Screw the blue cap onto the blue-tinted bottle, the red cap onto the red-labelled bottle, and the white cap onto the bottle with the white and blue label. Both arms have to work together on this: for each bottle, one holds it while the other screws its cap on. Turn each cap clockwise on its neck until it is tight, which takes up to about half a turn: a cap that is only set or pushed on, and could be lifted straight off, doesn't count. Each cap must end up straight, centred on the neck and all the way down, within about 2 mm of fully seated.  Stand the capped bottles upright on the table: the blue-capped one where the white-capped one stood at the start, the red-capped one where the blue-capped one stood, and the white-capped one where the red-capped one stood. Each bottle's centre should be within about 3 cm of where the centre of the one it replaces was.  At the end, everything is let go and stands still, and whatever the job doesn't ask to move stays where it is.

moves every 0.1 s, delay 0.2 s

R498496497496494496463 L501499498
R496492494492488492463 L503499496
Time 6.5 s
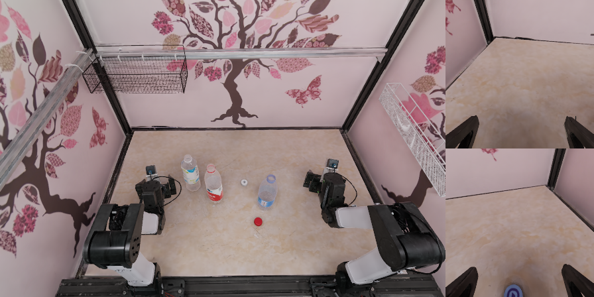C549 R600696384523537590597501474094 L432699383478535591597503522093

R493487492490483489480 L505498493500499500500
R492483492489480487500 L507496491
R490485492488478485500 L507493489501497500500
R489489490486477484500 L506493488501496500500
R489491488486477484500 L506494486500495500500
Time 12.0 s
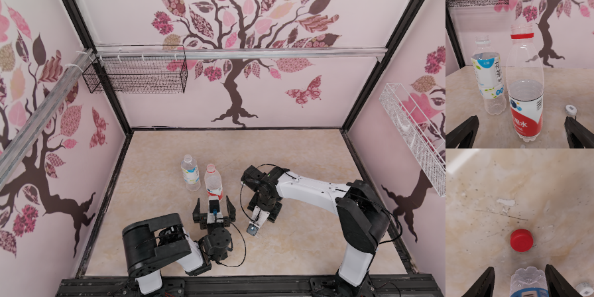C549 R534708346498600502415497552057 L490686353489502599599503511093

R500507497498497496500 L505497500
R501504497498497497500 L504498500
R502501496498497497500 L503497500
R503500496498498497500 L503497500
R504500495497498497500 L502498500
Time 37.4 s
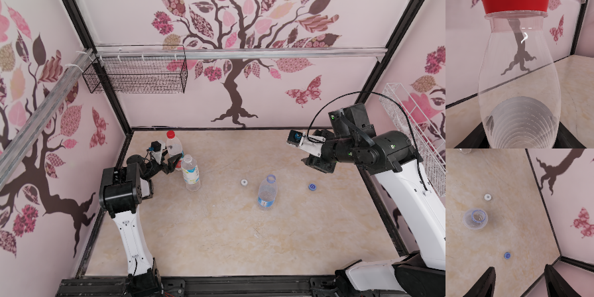C549 R562633362474575560535449579056 L450690412567501575575502433060

L499502500
L499502500
L499502500
L500502500
L500502500
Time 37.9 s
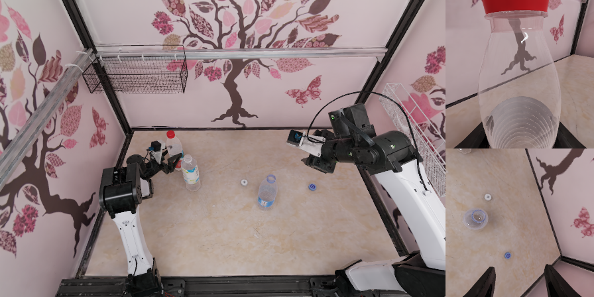C549 R562633362474575560535449579056 L450690412566502575575502434060

L500502500
L500502500
L500502500500500500534
L500502500500500500534
L500501499500500500529
L502492500504501500500
L503487500506502500500
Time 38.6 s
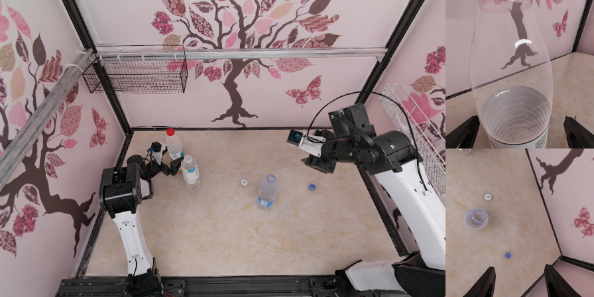C549 R562633362474575560535449579056 L449693412565505575576499435091

L503487500506502500500
L503487500506502500500
R494505507499497498500 L500489498505501500500
R487510514499494496500 L497491495504501500500
R479516523499490493500 L495494491
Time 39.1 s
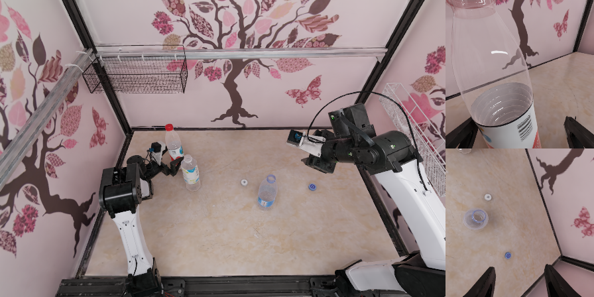C549 R562633362474576560535449579056 L449693412565504576576500435092

R473516529500487492500 L493496488
R472510527503486492500 L493495488
R471506528505486493500 L494492488
R470504528506485493500 L494489487
R468506531506484493500 L493487486502502500500
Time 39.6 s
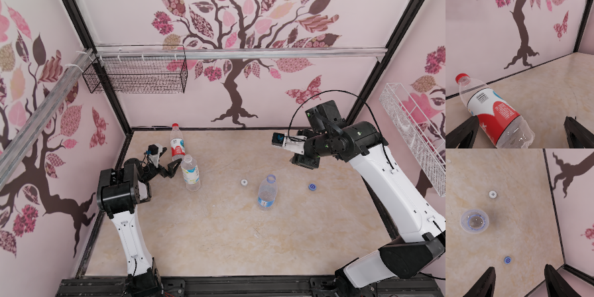C549 R555643370476582552523453585056 L446693410564504577577500436092

R476503525505487495500 L495484489503502500500
R475505524505487495500 L495481488504502501500
R473504524506486495500 L495481486504503501500
R467507528506485495500 L493482482503503501500
R474506522505488496500 L495482486503502501500
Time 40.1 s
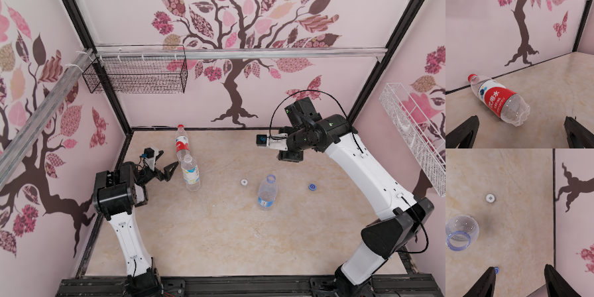C549 R546649380476584549506451587056 L443694406564504576577499436092

R474508522505488496500 L497483484503503501500
R472507523507487496500 L498483482503503501500
R466508528508485496500 L497484479503503501500
R472506522506488496500 L497484484503503501500
R472509521506488496500 L501484483504503501500
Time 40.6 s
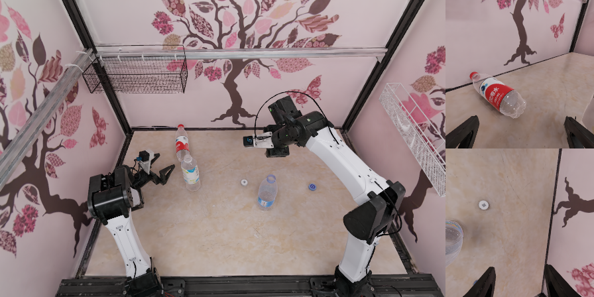C549 R536656388474584547491450586056 L440692401565504576576498435092

R471509521507488496500 L505486481503504501500
R466512524508486496500 L506487476503504501500
R472510520507489497500 L504485482503504501500
R475517516505488495500 L506486483504504501500
R477521513503487494500 L509487482503504501500
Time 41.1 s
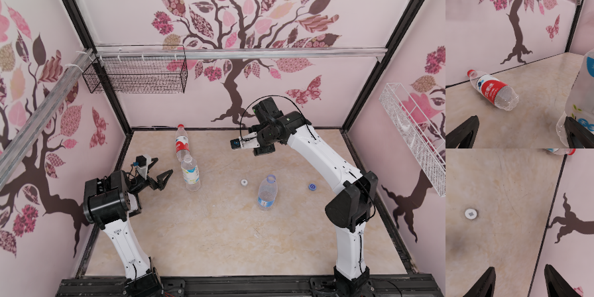C549 R526663397473584547477447582056 L439691394566504575575497434092

R475525514502486493500 L511489478502504501500
R480534506497486490500 L513487476502504501500
R487540497492486488500 L515486475503505502500
R494532492492488489500 L513488479503504502500
R501531485489489488500 L515489480503504502500
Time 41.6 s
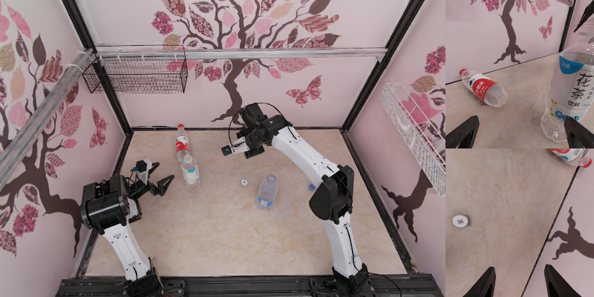C549 R518675401474587542462451579056 L442690387568504573573496432092

R506532479486489487500 L518489480503504502500
R506527480488491489500 L517489483503504502500
R508533476485491488500 L518488484504504502500
R510537473484491488500 L521489485504504503500
R508533476485492489500 L519491486503504502500
